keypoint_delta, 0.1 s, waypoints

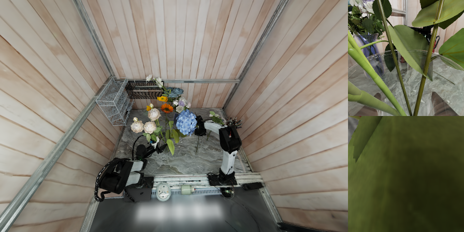R 248 877 496, 4 99 14, 98 -1 -19, 3. L -73 731 358, 81 0 59, 59 0 -81, 67. Camera 897, 0 77 64, 100 -1 0

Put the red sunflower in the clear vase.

R499406472503498505494499507 L500500500475499534523500468
